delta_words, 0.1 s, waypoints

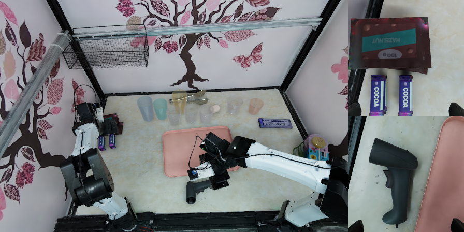R 95 756 271, -33 94 -2, -32 -9 94, 89. L -374 750 509, -10 83 54, 98 0 20, 90. Camera 886, -4 79 61, 100 5 0

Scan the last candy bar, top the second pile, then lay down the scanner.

R right 6 up 5 near 5 tipright 1 open 1 L right 1 up 10 near 4 tipaway 0 open 1
